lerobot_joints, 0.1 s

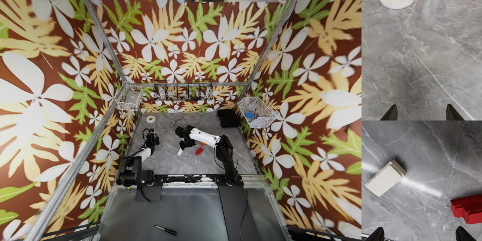R joints 53 118 102 -74 0 30, 233 13 107, -2 -2 -100, 40 -92 1, 74. L joints -1 76 25 12 -8 -4, 341 316 77, 76 10 -64, 12 -99 -1, 51. Camera -138 52 922, 64 2 -77, 0 -100 -2
{"right_j1.pos": 52.8, "right_j2.pos": 118.5, "right_j3.pos": 102.5, "right_j4.pos": -74.4, "right_j5.pos": 0.4, "right_j6.pos": 30.0, "right_grip.pos": 80, "left_j1.pos": -1.2, "left_j2.pos": 75.9, "left_j3.pos": 25.1, "left_j4.pos": 11.8, "left_j5.pos": -7.7, "left_j6.pos": -4.3, "left_grip.pos": 55}

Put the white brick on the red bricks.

{"right_j1.pos": 54.8, "right_j2.pos": 122.9, "right_j3.pos": 109.0, "right_j4.pos": -75.5, "right_j5.pos": 1.1, "right_j6.pos": 22.6, "right_grip.pos": 84, "left_j1.pos": 4.2, "left_j2.pos": 79.3, "left_j3.pos": 31.9, "left_j4.pos": 13.9, "left_j5.pos": -7.8, "left_j6.pos": -4.6, "left_grip.pos": 55}
